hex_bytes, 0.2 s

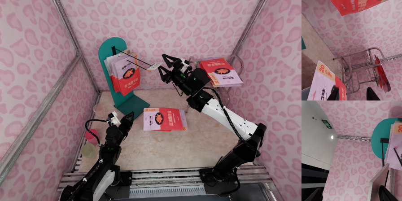R 53 326 526, -67 -35 66, -25 94 24, 69. L -116 637 440, 39 -1 92, 26 -96 -12, 35. Camera 870, 0 75 66, 100 0 0

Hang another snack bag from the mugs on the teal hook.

80080080080080080045C78077980F83C84F7089CF
